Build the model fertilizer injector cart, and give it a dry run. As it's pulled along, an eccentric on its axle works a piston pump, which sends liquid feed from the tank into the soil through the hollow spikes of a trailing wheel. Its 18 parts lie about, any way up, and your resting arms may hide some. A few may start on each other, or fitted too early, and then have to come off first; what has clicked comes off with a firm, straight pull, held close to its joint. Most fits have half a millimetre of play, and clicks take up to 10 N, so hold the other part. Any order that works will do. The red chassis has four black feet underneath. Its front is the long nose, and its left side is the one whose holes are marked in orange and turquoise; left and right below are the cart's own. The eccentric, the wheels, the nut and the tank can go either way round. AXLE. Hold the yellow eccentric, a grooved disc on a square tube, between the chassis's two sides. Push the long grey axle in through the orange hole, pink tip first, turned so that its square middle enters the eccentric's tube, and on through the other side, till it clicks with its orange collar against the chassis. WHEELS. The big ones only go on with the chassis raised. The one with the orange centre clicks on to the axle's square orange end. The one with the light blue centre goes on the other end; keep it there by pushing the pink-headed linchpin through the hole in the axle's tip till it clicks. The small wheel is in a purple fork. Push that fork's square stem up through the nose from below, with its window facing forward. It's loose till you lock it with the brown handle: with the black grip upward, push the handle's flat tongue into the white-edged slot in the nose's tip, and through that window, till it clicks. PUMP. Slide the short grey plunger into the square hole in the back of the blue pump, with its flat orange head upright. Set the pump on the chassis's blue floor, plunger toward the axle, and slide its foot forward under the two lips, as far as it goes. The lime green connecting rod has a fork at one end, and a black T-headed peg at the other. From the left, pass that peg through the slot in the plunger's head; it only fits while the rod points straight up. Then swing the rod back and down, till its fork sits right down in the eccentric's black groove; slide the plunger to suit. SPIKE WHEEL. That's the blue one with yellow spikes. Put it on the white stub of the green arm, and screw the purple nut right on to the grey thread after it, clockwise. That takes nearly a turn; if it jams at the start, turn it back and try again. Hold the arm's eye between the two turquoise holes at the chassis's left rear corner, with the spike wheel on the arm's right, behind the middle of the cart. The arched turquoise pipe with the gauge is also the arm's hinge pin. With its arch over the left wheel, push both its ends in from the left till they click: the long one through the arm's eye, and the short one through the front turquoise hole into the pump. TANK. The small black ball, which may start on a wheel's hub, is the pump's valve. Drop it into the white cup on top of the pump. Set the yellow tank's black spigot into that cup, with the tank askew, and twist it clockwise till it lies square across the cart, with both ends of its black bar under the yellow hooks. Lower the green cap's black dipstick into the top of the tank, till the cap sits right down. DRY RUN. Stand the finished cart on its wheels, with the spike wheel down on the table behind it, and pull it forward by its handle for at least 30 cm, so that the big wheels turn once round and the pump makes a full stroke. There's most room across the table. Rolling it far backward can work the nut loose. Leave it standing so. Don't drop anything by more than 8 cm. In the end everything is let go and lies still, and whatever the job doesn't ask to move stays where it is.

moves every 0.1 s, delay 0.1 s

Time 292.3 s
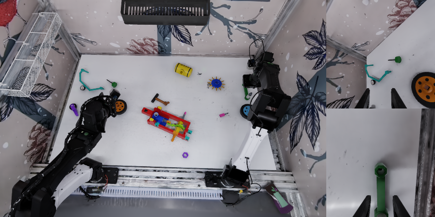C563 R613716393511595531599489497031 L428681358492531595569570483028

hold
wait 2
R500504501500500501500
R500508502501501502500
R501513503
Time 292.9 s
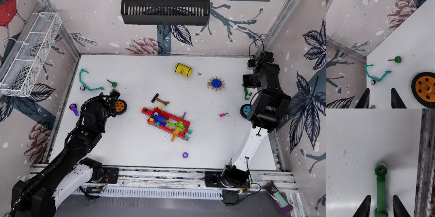C563 R613717393511595530599490497031 L428681358492531595569570483028

R501515505502501503500
R500517506502501504500
R498515504501500504500
R497513503501500503500
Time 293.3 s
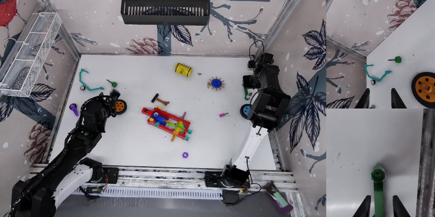C563 R615721394510595530599491496031 L428681358492531595569570483028

R497511504
R497510505
R497512504
R496513503
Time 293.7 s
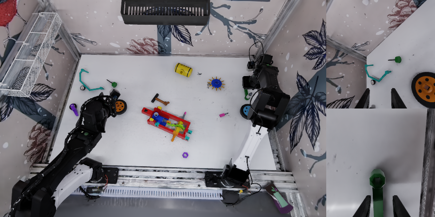C563 R615723395510595531600491496031 L428681358492531595569570483028

R496512503
R496509502
R496507501
R495506501
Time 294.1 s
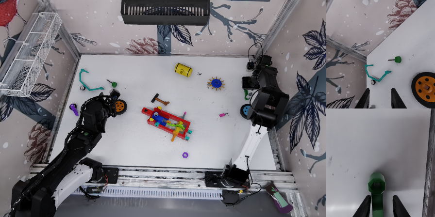C563 R615724396510595531600491496031 L428681358492531595569570483028

R496506501
R496506500
R496505500
R497504499
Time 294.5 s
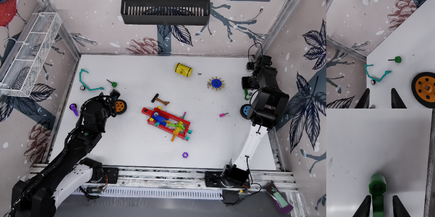C563 R615725396509595531600492496031 L428681358492531595569570483028

R498501500
hold
hold
hold
